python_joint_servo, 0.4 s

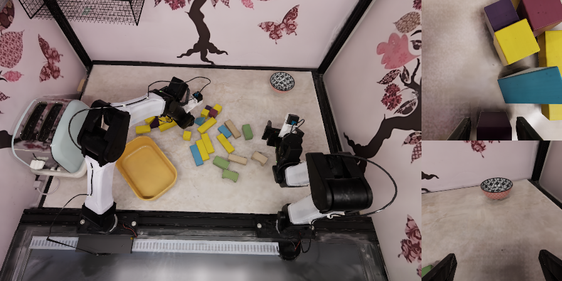R joints 4 90 12 62 10 6, 359 -313 98, 95 -13 -28, -15 -99 -5, 85. L joints -27 123 86 -31 11 21, 422 58 25, 27 -31 -91, -76 -65 0, 43. Camera -94 -37 844, 46 -1 -89, 2 -100 2
right.servo_j([0.070, 1.579, 0.208, 1.080, 0.176, 0.101])
right.gripper.move(0.085)
left.servo_j([-0.477, 2.153, 1.506, -0.536, 0.185, 0.361])
left.gripper.move(0.043)

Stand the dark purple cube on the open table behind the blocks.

left.servo_j([-0.477, 2.150, 1.510, -0.544, 0.185, 0.362])
left.gripper.move(0.020)
